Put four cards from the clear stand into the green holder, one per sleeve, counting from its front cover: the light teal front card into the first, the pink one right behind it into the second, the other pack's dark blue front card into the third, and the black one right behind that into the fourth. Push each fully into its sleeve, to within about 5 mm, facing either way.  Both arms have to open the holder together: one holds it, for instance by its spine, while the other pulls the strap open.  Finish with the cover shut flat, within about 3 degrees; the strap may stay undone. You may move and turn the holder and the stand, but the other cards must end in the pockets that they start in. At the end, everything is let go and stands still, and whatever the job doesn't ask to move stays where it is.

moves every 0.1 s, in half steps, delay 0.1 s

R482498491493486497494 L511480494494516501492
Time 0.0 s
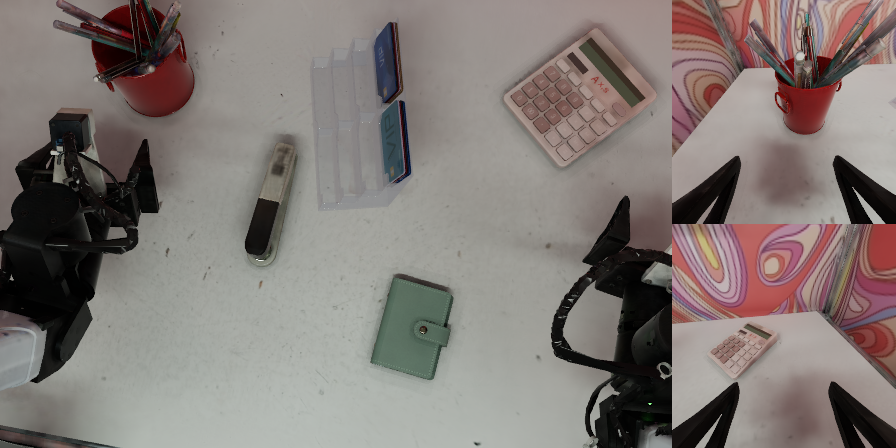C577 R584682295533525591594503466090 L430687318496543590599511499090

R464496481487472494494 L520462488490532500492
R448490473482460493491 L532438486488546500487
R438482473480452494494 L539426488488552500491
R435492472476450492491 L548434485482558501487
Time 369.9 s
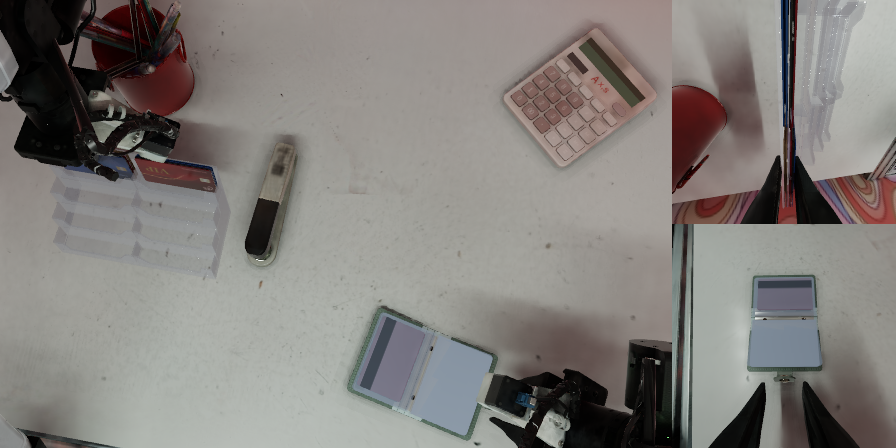C577 R542697245441577523540503592037 L428682312497599488481487403010

hold
hold
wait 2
L500500500500500500509
L500500500500500500509
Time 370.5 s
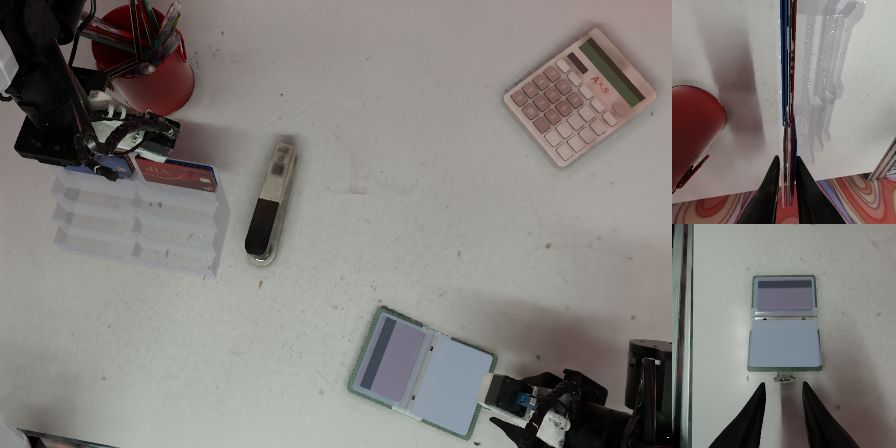C577 R542697245441577523540503592037 L428682312497599488481487403015

L500500500500500500505
hold
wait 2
L500482502
L500466502
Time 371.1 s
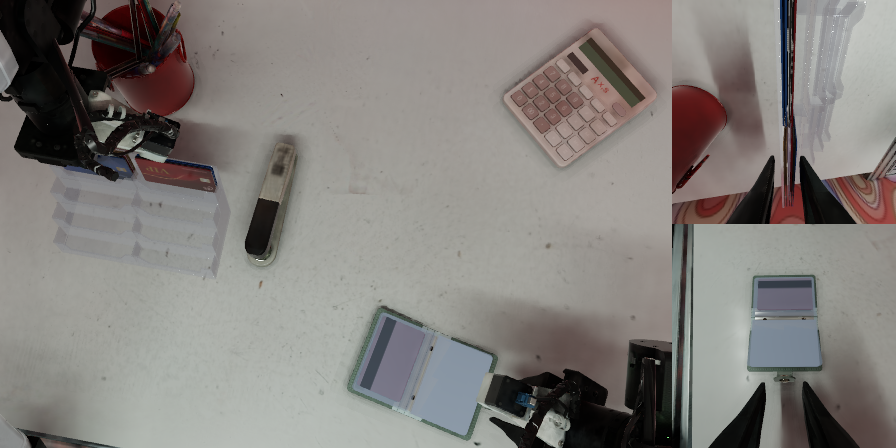C577 R542697245441577523540503592037 L428681312497599488481488403022

L501454504502498498500
L499454494498496498500
L499466486500486492500
L499472482507478484500
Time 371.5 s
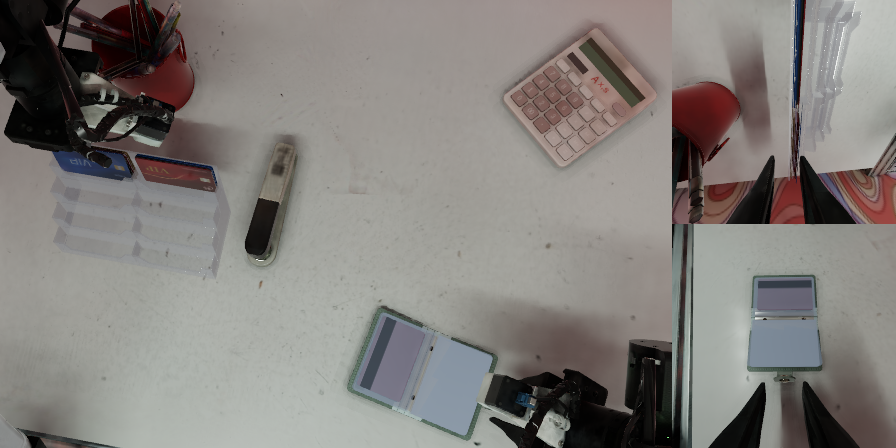C577 R542697245441577523540503592037 L428675315498600492482491402022

L498480478512468477500
L498482480517462472500
L504486489521460470494
L507490497524458467494
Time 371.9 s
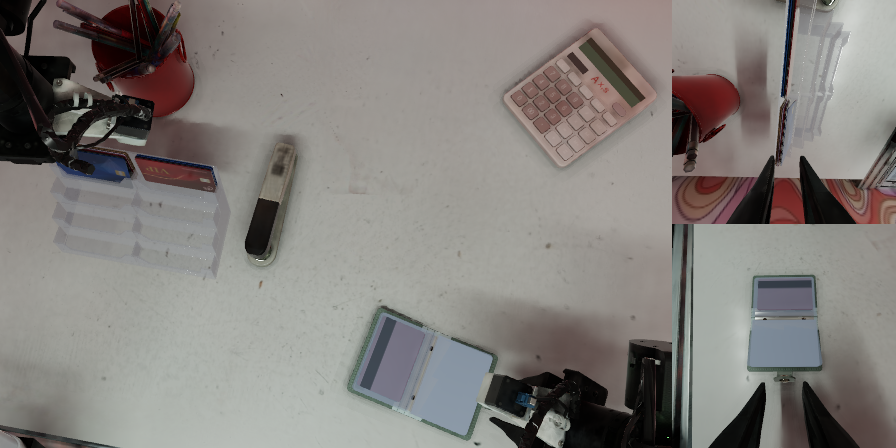C577 R542697245441577523540503592037 L426671310507600497494498400021

L511492502524458465494
L511490506526458464500
L512488510528458464500
L512488510528458464500
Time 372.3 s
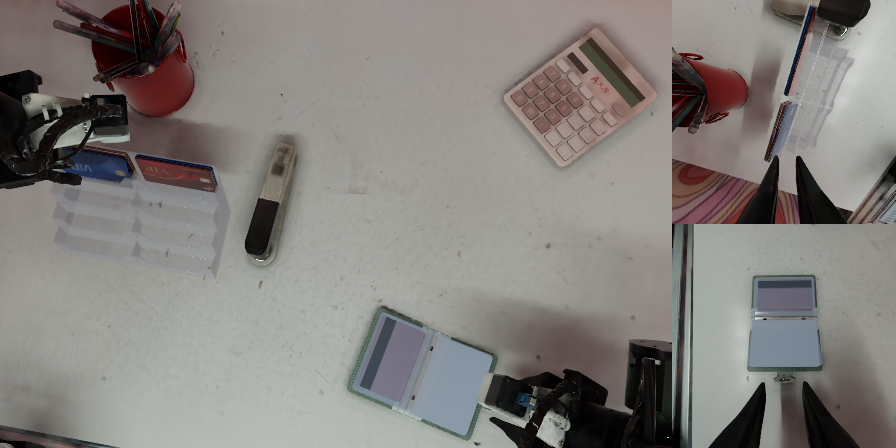C577 R542697245441577523540503592037 L426670307519598510515508401014

L512486512528458464495
L511486514530458466495
L511486516530458466500
L509486517530458464500
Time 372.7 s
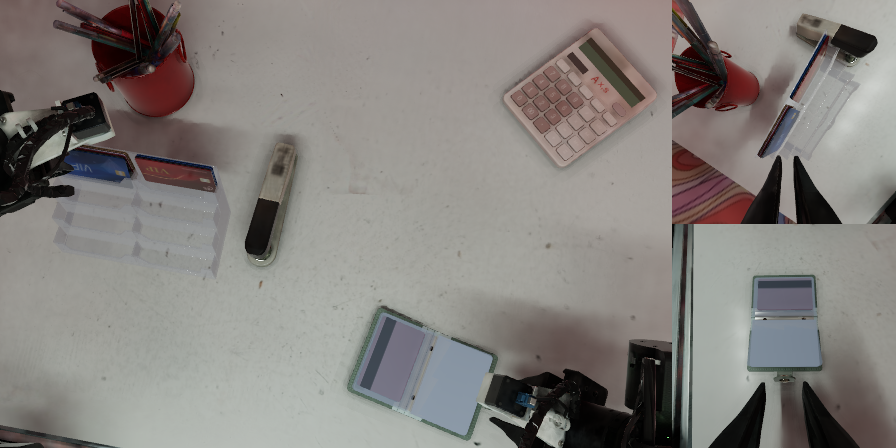C577 R542697245441577523540503592037 L426668305528592526535515408010

L508488523532458463500
L507490525532458463500
L507494527534458463500
L506492531534458465500
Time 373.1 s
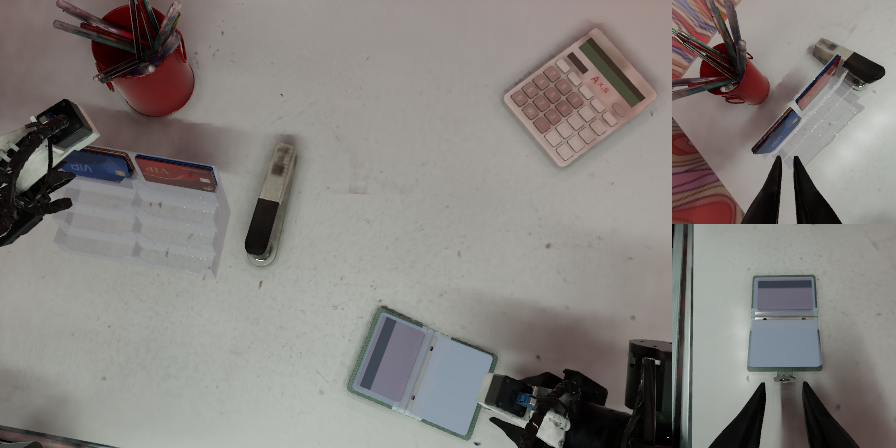C577 R542697245441577523540503592037 L427669303534584542556519419010

L504490534536458465500
L503488536536458465500
L503486536538458464500
L501484536540458466500
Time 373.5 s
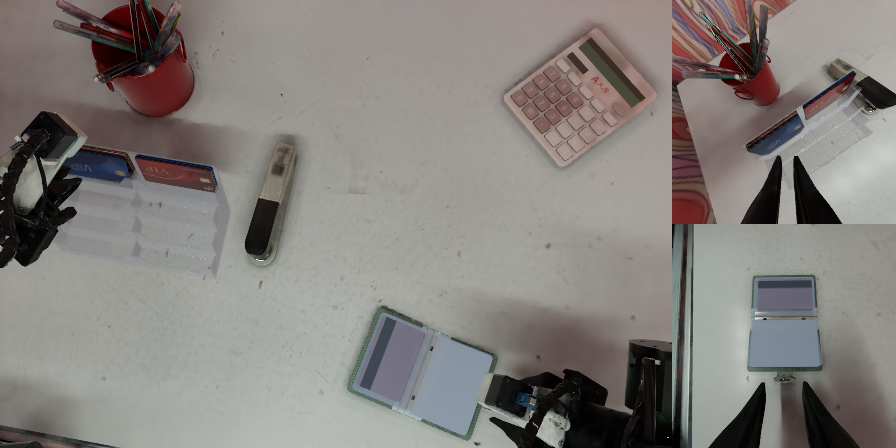C577 R542697245441577523540503592037 L428672302534574558574517435010

L501480536540458466500
L497478537541458468500
L497474537541456470495
L495472536543454469495
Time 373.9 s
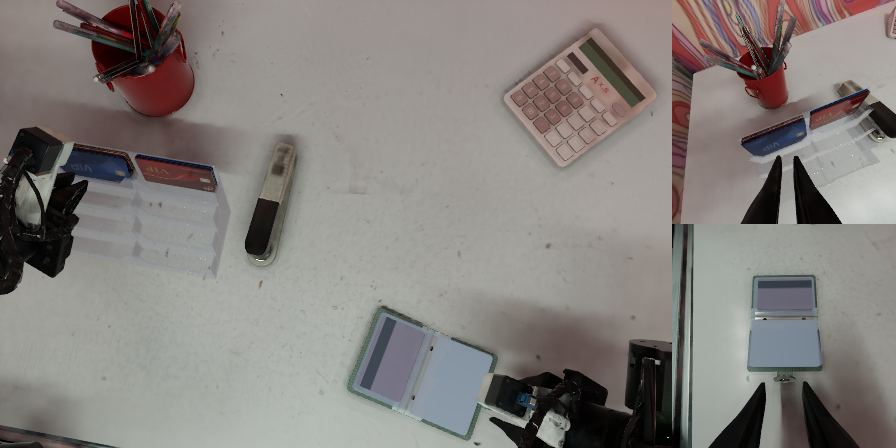C577 R542697245441577523540503592037 L429676302531561573588511454006

L493470536543454469494
L488466535543452471500
L488462541540458474500
L488460543539464478500
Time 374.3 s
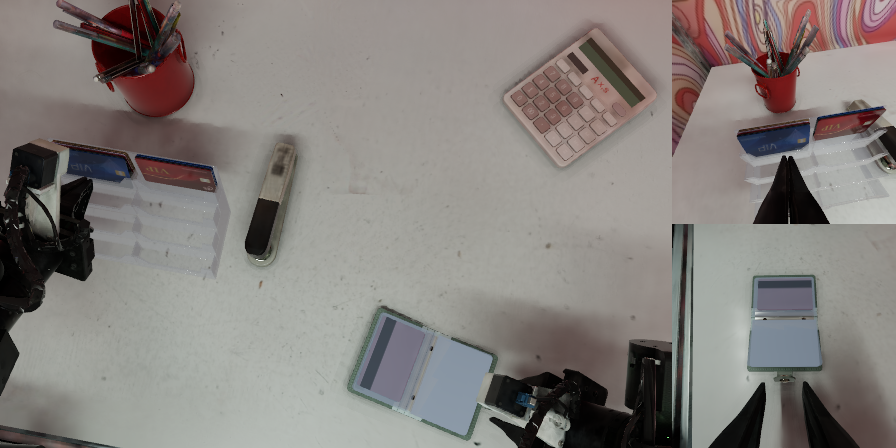C577 R542697245441577523540503592037 L430679303522550583596504472000

L485458540531474484500
L488464535526482489500
L492466532523488493500
L496476531520492496500
